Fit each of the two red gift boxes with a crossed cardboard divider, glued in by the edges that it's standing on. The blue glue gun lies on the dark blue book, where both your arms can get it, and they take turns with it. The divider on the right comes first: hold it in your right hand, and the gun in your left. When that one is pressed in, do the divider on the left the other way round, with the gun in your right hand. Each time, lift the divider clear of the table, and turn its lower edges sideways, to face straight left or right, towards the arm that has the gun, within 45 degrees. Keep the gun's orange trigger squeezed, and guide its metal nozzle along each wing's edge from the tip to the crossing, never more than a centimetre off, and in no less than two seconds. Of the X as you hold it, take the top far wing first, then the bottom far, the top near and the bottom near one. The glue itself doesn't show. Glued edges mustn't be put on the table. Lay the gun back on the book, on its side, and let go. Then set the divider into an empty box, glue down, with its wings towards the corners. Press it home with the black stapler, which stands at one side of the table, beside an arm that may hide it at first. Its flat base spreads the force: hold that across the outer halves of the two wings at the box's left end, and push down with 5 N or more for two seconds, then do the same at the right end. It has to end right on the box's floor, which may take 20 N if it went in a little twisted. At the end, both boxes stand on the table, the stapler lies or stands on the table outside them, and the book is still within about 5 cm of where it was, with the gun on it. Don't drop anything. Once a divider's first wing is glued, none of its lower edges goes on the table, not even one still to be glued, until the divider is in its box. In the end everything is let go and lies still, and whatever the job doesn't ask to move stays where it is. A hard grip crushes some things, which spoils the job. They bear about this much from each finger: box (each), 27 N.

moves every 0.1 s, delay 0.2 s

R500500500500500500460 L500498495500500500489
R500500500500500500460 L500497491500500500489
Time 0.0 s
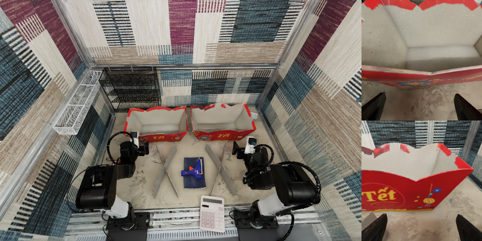C550 R587694371503518598600502497095 L435704378506542591600497495095

R500500500500500500460 L507488482500503501494
R500500500500500500470 L513477477501507502500
R500500500500500500479 L523469478502512504500
R500500500500500500494 L533471480500518505500
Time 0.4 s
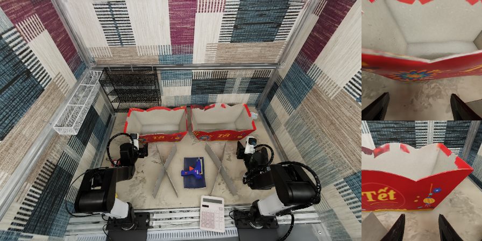C550 R587694371503518598600502497039 L436704374506544590600497495085

L532485484497517505500
L534490485495519507500
L537485488495521508500
L542480491497524509500
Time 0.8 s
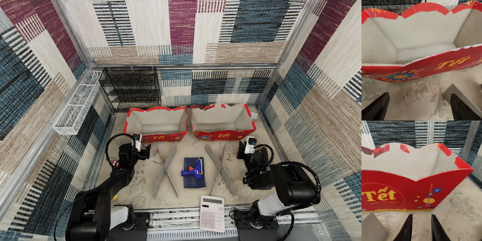C550 R587694371503518598600502497026 L443696368516543589598501481085

L544478493497526509500
L543485492496526510500
L542490490495526510500
R500495498 L541495489495526510500
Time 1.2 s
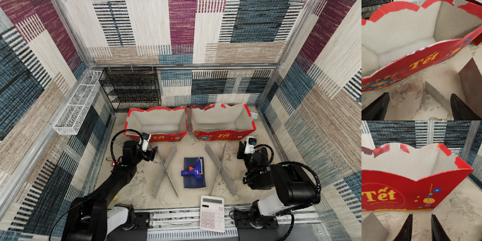C550 R587694371503518598600502497026 L455692365532549581591507460085

R500491496 L540498488494526510500
R494484495498500504500 L539499486494526510500
R488481494495500507500 L538498486495526510500
R478490496489501513500 L537499484495526510500
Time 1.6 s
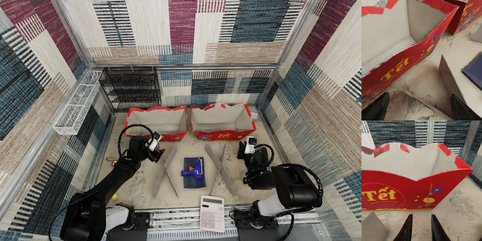C550 R587693371503518598600502497026 L467691362545558568578512438085

R472500501483502517500 L536501483495526510500
R470510501478505518500 L536502481494526510500
R472515498475508518500 L535503480494526509500
R472512491475510517500 L533504478494526509500
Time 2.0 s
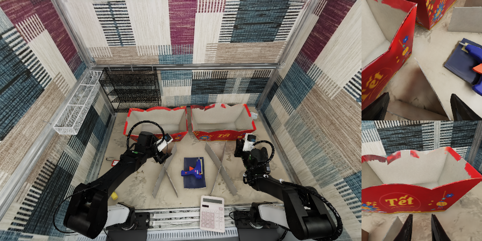C550 R579686370498524597599513499026 L478692358554566552559515420085

R473507488475512516500 L531505476494526509500
R474504480475514513500 L530506474493526508500
R476502474474516510500 L529506473493526508500
R480502465475517505500 L527507473493525508500
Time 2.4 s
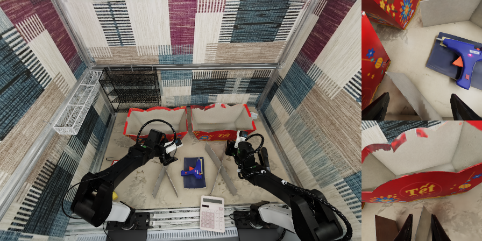C550 R566688369495545589596527492026 L488695352557575534536515408085

R485503459475518502500 L524507472492524507500
R495505464480516499500 L518505477493519505500
R501507461481516495500 L516505478493518505500
R503507458482515491500 L516506477493517505500
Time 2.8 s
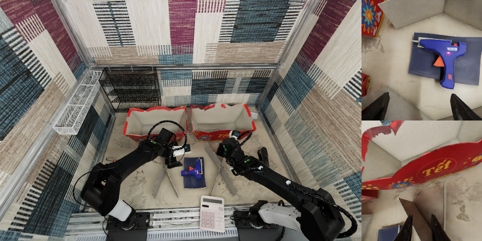C550 R555686362497561579593532479026 L495697347556581518515512402085

R500503456483513490500 L517506477493518504500
R501499454485512488500 L516511479494515503500
R507499456487512486500 L513514482494512502500
R510500459489511485500 L511514485495509501500
